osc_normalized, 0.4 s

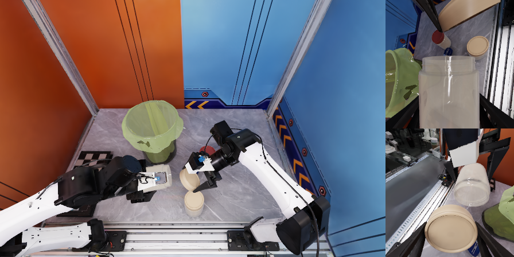R 149 -59 278, -30 79 -53, 90 41 11, 83. L 153 79 268, 48 -46 -75, -88 -16 -46, 83. Camera -117 -61 868, 64 -1 -77, 0 -100 0

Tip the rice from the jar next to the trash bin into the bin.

[0.000, 0.000, 0.000, 0.000, 0.000, 0.000, -0.55, -0.080, -0.117, -0.236, -0.399, 0.127, 0.001, -0.56]
